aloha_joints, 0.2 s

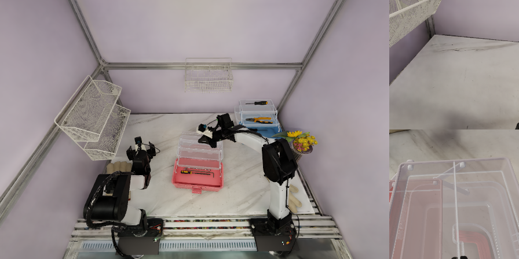R joints 25 118 87 -22 -44 -44, 406 21 130, 10 82 -57, 99 -10 3, 2. L joints -2 86 19 52 -22 2, 376 354 130, 90 35 -25, 33 -94 -11, 92. Camera -110 63 877, 63 -1 -78, -1 -100 1
[-0.034, 1.505, 0.331, 0.901, -0.392, 0.031, 1.00, 0.436, 2.060, 1.524, -0.376, -0.761, -0.771, 0.03]

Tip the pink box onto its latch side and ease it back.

[-0.034, 1.505, 0.331, 0.901, -0.392, 0.031, 1.00, 0.443, 2.109, 1.703, -0.470, -0.780, -0.908, 0.00]
